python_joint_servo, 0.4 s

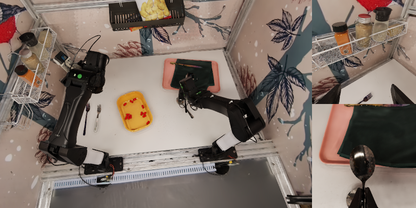R joints 27 87 45 -9 18 30, 362 -181 80, 67 0 -74, -13 -98 -12, 3. L joints -20 81 98 -74 -67 -56, 310 357 387, 50 80 -32, 85 -53 0, 69. Camera -170 25 945, 47 -3 -88, -10 -99 -2
right.servo_j([0.468, 1.515, 0.790, -0.157, 0.310, 0.519])
right.gripper.move(0.003)
left.servo_j([-0.341, 1.414, 1.717, -1.299, -1.178, -0.975])
left.gripper.move(0.069)

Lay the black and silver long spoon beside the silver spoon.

right.servo_j([0.575, 1.484, 0.604, 0.060, 0.036, 0.204])
right.gripper.move(0.000)
